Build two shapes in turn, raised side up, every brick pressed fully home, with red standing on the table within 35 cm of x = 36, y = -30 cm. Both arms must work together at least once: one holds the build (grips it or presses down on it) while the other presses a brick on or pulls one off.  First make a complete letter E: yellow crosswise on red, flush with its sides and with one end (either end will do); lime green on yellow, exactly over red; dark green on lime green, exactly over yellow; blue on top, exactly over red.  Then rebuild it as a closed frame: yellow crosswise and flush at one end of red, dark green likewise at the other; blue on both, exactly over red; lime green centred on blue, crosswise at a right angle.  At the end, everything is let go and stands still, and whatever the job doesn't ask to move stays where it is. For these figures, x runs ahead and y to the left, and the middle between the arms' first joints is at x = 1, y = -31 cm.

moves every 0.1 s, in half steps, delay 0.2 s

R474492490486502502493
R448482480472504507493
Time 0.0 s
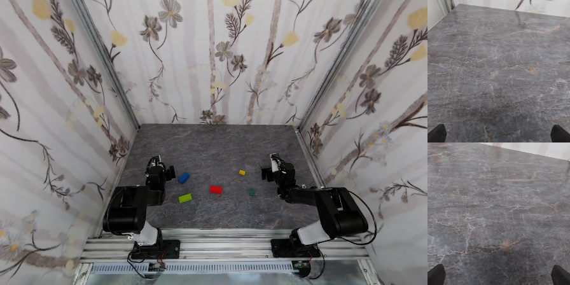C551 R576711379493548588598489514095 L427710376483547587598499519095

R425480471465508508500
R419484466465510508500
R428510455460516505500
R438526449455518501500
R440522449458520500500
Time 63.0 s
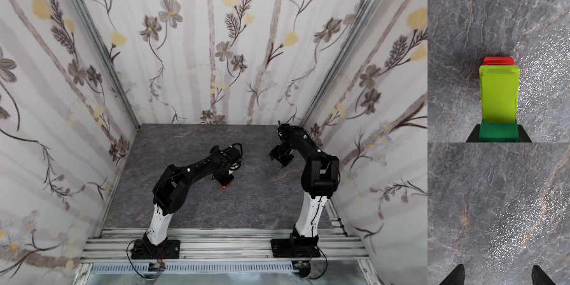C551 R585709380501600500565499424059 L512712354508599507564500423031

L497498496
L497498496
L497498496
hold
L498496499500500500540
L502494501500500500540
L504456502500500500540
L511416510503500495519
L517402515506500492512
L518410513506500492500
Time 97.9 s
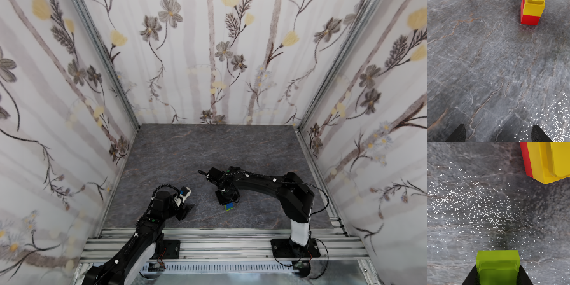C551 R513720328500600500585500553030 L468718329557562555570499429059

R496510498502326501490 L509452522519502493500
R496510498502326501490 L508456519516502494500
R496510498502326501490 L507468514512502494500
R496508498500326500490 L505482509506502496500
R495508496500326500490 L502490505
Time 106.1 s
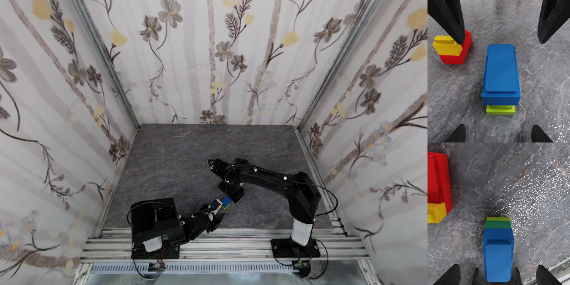C551 R516710333501600500570499429067 L506720321562546563570503428059

L498504499
L498504499
R503516504500500500488 L516512514
R504528506500500500488 L530518525
R502528505500500500493 L533516524
R497532505 L534502523
R493536506 L527496517503504495500
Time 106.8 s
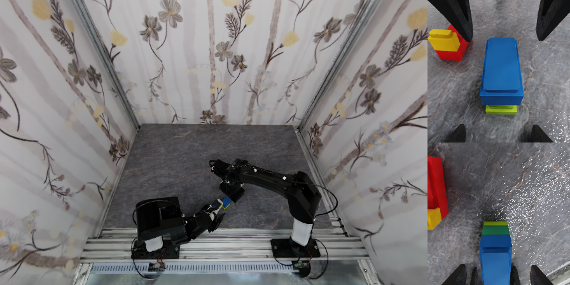C551 R518712334502600500569498428056 L508723323561548563571504429059

R496542503 L525500516504504497500
R495542502 L524500516
R495540502 L522498515
R495534502 L516500512
R496532503 L514500509
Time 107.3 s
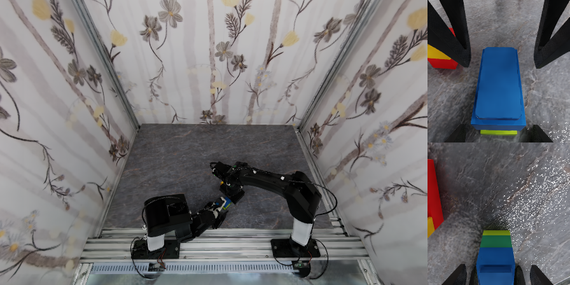C551 R518717334500600501569500428056 L511723325561547563570503429059

R497532501 L513500506
R498536499 L511500505
R501538498 L511500505
R501532498 L511500505
R500524500 L509500504
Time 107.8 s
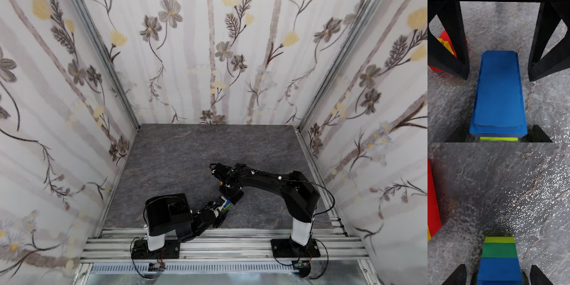C551 R517720334500600501569501428056 L511723325562547563570504429059

R498518499 L504500502
R501518498
R501518498495498496500
R501518498495498496500
R501516498
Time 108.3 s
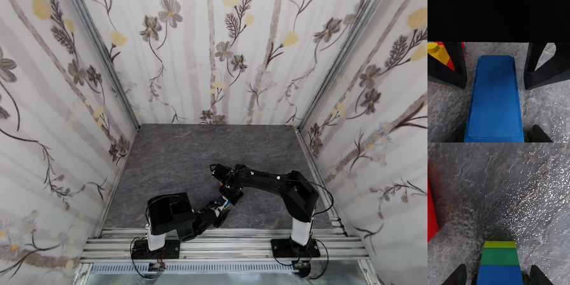C551 R517721334500600501569501428056 L512723326563546563569504428059

R498506499
hold
R497496501
R496496500
R497496501
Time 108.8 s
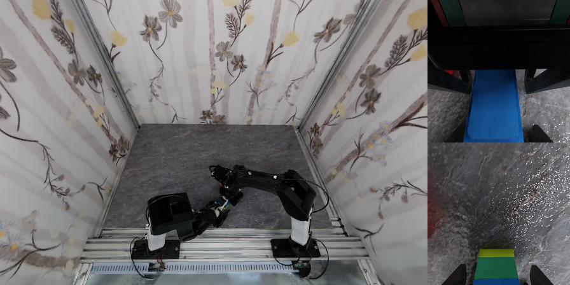C551 R518723334502600500570498429056 L512723326563546563569504428059

R497496501
R497496501
hold
hold
hold
hold
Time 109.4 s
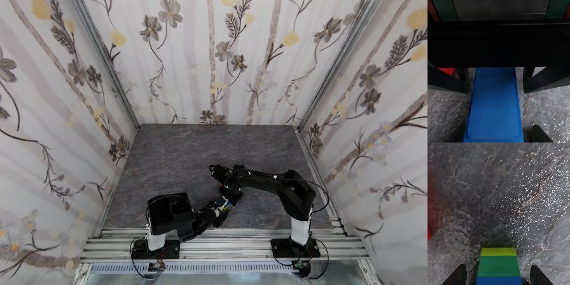C551 R517723334502600500570499429056 L512723326563546563569504428059

L499500502500500500460
L499500502500500500460
L500500500500500500479
L501500498500500500490
L501500498500500500490
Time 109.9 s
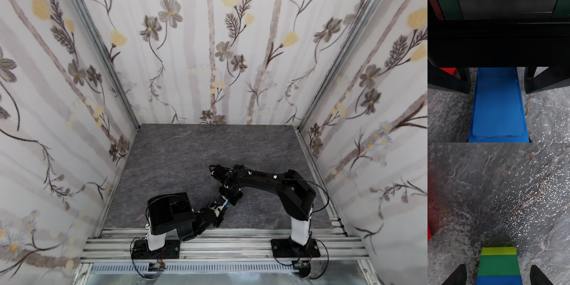C551 R517723334502600500570499429056 L512723326562546563569504428031

L501500498500500500490
R500500500500500500464
R500500500500500500464
R500500500500500500480
R500500500500500500489
R500500500500500500489
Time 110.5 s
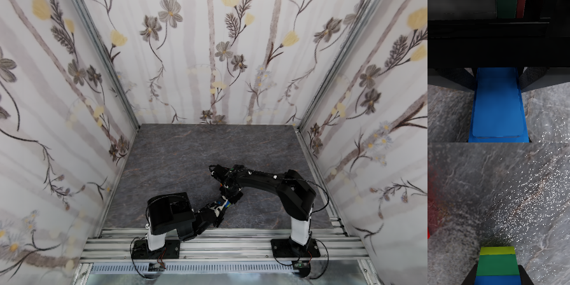C551 R517723334502600500570498429031 L512723326562546563569504428031

R500500500500500500489
R500496500 L499502502
R500490500 L499504502
R500482500
R498476499
R498476499 L498506499
R496474500 L496510498
R494472499 L495512497
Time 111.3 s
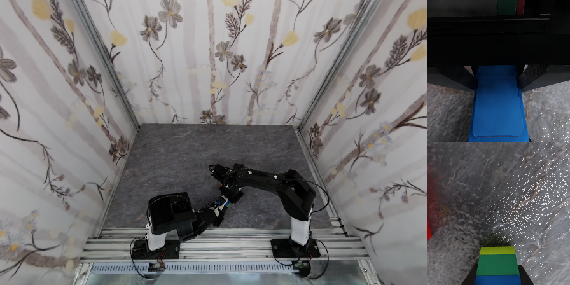C551 R518722334503600499570497429031 L513722326564544563570503428031

R494468499 L494514499497500505490
R494466499 L492516498497500507490
R492470498 L493518497497500507490
R492474498502502505490 L492522494496502509490
R492476498502502505490 L490522493496502509490
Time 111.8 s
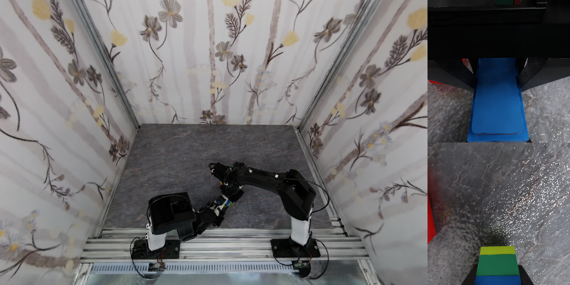C551 R519720335504600499570496429031 L513721327564542564570502429031

R492476498504502506490 L490522493496502509490
R492476498504502506490 L493520492496502509490
R492476498504502506490 L492518494497502507490
R494478499 L496504498
R497488496
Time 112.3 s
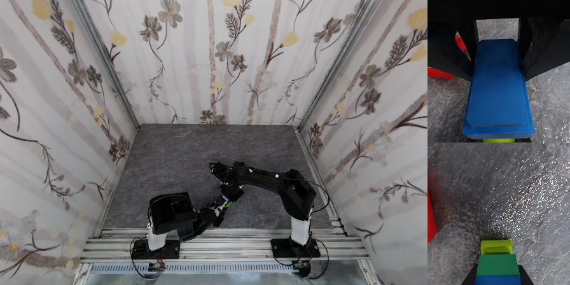C551 R518718335503600499570497428031 L512723326563545563570504428030

R500500496
R502508496
R504508497
R503508499
R503508499
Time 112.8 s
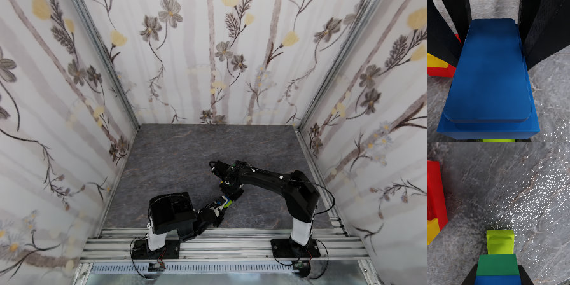C551 R517716335501600501569500428031 L512723326563545563570504428030

R503508499
R503508499
R503508499
R502506501
R499504502
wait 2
R502492501 L500498500500500500531
R502480501 L500496500500500500531
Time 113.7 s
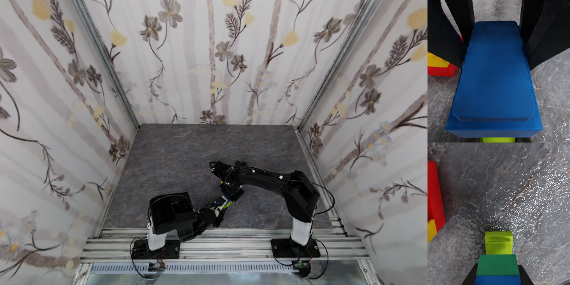C551 R517716335501600500569499428031 L512723326563545563570504428030

R502470528 L485486484500500500520
R504460557498502499490 L470474466
R503466583500504500490 L463470462
R514484593497504496490 L469468468
R518498575494502493490 L483464485503494493500
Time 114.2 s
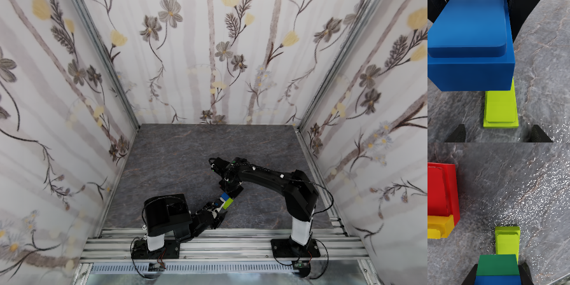C551 R515711342499600502568503427031 L507723321563549561568505427060

R516500565494500493490 L480456491504494491500
R514498560495500496490 L477446493504492486500
R512502550 L461438495502492487500
R511506534497500496490 L458432500499492488500
R511510523 L459436503498492490500
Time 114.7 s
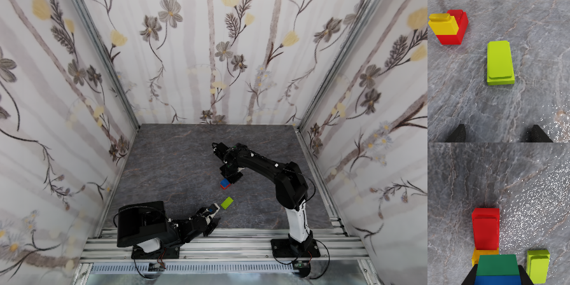C551 R517711356500600502565501424031 L498722315560554559566508425060

R508506515 L474460503496492494500
R505516513 L473484501496494500500
R506524512 L478482500496494498500
R506532512 L482464505498494490500
R506532510 L498448508502494481500
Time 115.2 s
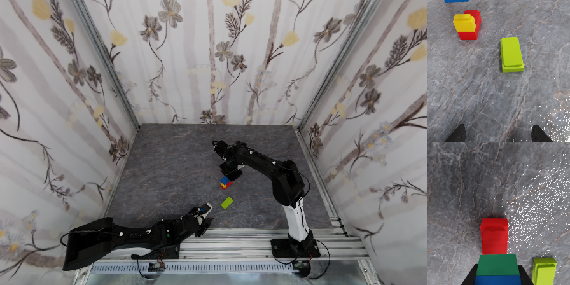C551 R517713359501600501565500424031 L490719314557559558566509426060

R507530508 L500454509501494485500
R506524510 L503454508500494487500
R506522510 L507446512499494484500
R507522508 L519436516504494478500
R508524506 L529430518506494474500
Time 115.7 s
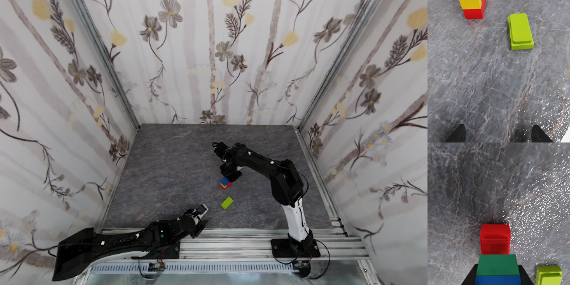C551 R517716359501600501565500424031 L484720312553564556566509426060

R508524506 L534428516509496471500
R507522508 L539424521511496468500
R507520508 L543418522512494466500
R508520506 L543418522512494466500
R508518506 L539426521511494468500
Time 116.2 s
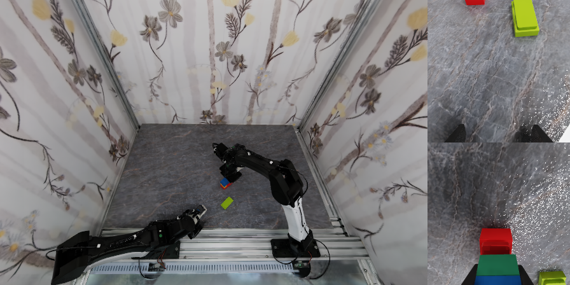C551 R517718359501600501565500424031 L483721312552566554566509426060

R508514506 L527446517509496476500
R508512506 L516466512508496484500
R508512506 L511478510505498489500
R508512506 L508484506503498493500
R506510505 L505492503
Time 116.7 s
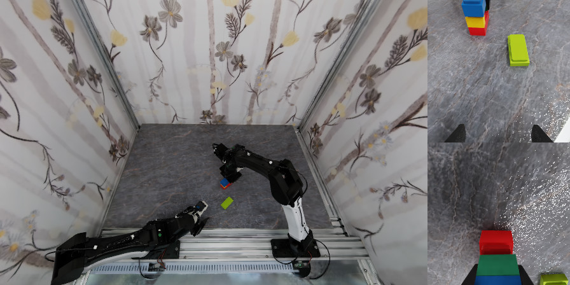C551 R517719359501600501565500424031 L487713314558558558569504427060

R504506502 L502496501
R504506502
R504506502
R504506502 L499504497
R504506502 L498504499
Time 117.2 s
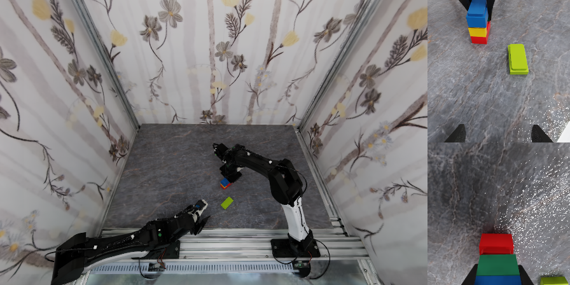C551 R518719360501600500566500425031 L488711315559555559569503428060

R504506502 L498504499
R504506502 L498504499
R504506502 L499504497
R502506501 L499504497
R502506501 L498504499
R502506501 L498504499
R502506501 L498504499
R501508503498496499490
R500512504498490499490
R501512503498488499490
R501512503500488500490
R501512503500508500490
R502512505500526500490
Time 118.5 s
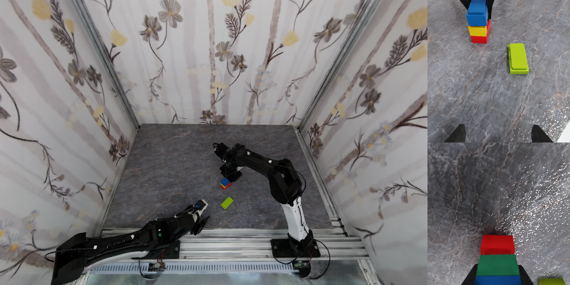C551 R518719360501600500569499427031 L488711315559556559569503428060

R503512504500536500490
R505512503500538500490
R505512503499526497490
R506510501499514497490
R506510501499492497490
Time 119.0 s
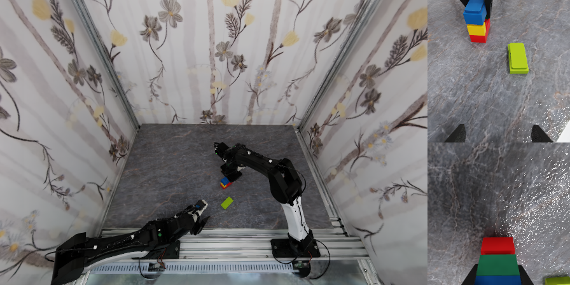C551 R518720361501600500559500419031 L488712314559556558569503428060

R509510500499474497490
R511512501499470497490
R511514501499470497490
R506512496501492498490
R504514495501514498490
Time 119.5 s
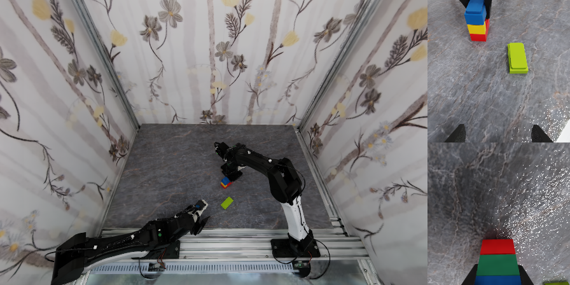C551 R519721362501600500566499425031 L488712314559556558569503428060

R501518494501526498490
R501520494501532498490
R500518491499508497490
R499518488499486497490
R497508488499488497490
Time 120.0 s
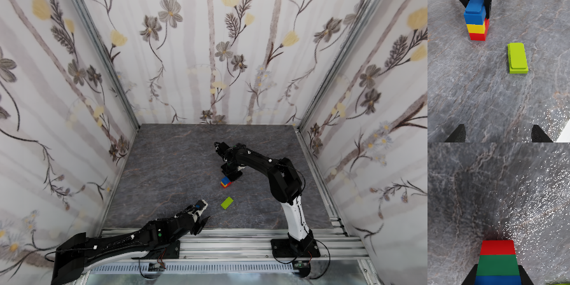C551 R519721362501600500561500420031 L488712314559556558569503428060

R494500488499496497490
R496500489
R496500489
R498500490
R498500490
R498500490
R498500490
R499500493
R499500493
R499500493
R499500493
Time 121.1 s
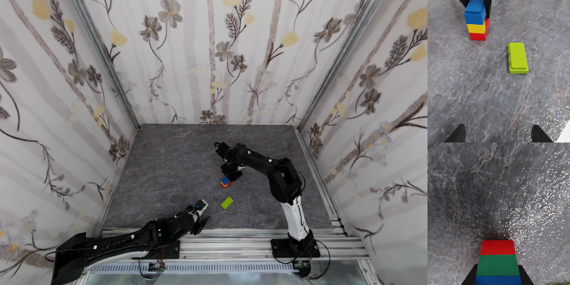C551 R519721362501600501562500422031 L488712314559556558569503428060

R499500493
R499500493
R498500495
R498500495
R499500493
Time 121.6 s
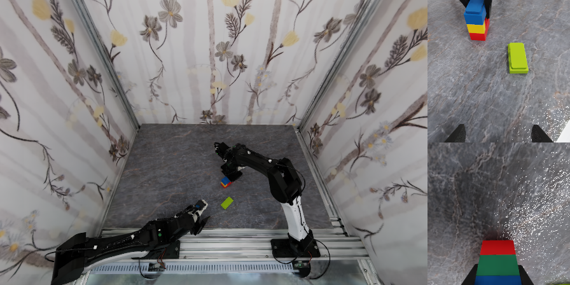C551 R519721362502600501562500421031 L488712314559556558569503428060

R498500495
R500500496
R500500496
R500500496
R500500496
R500500496
R499498497497500501540
R498494499497500501540
R496442505501500503540
R492380516506500507518
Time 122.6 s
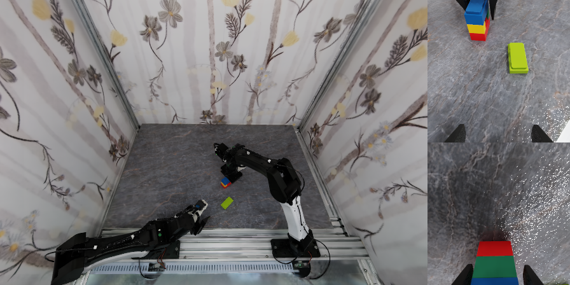C551 R520723360505600497562494422069 L488712314559556558569503428060

R489358524510502511511
R494370517510502511500
R504404500506484507500
R507416494506468507500
R498426472508456511500
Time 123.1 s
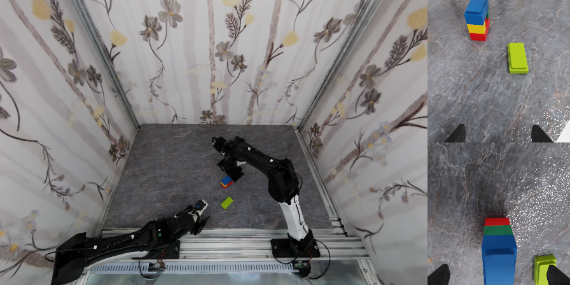C551 R519709360506600496563493423087 L488712314559556558569503428060

R489432448510450511500
R486436451511460514500
R482438449515462516500
R484446450516462518500
R487454456514468518500
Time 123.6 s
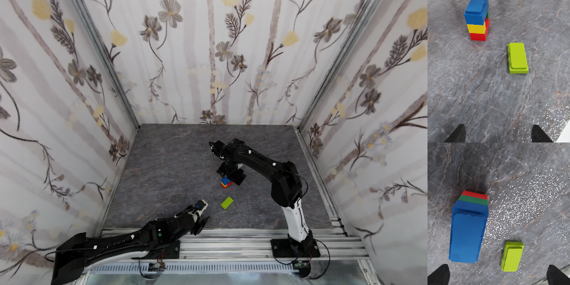C551 R518705349509599493582489443087 L488712314559556558569503428060

R478454457517462521500
R471454458516456523500
R474462461516450523500
R472466469516448523500
R475478484513448524500
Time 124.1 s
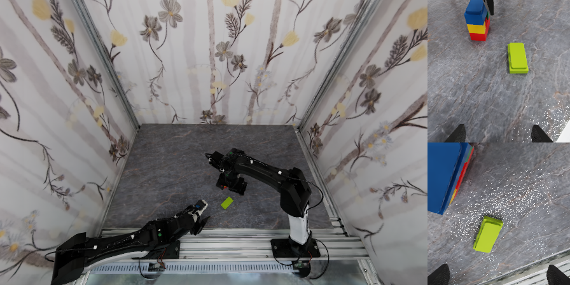C551 R518704333511599493594488468087 L488712314559556558569503428060

R477488493513446524500
R477482507510414525500
R474472517510382527500
R471462524509358528500
R475460524507344528500
